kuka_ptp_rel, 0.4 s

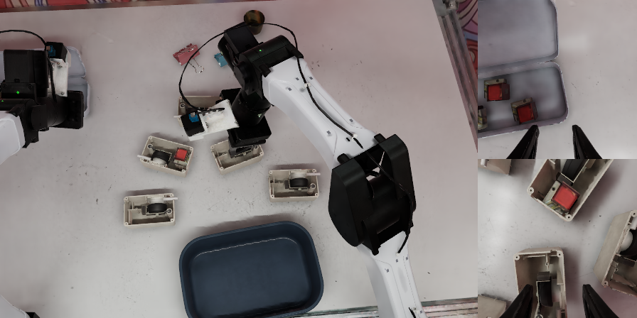R joints 31 136 121 -72 -19 -79, 383 -16 68, -10 30 -95, 94 33 0, 49. L joints 0 105 66 -18 1 4, 448 296 64, 54 -4 -84, -7 -100 0, 33. Camera 10 -15 878, 38 -2 -93, 1 -100 2

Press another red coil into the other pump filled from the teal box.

R: PTP_REL {A1 0.03, A2 0.37, A3 0.70, A4 -0.54, A5 0.06, A6 0.07}
R: GRIP(50.5)
L: PTP_REL {A1 7.27, A2 7.13, A3 8.40, A4 -0.99, A5 2.08, A6 2.27}
L: GRIP(33.3)
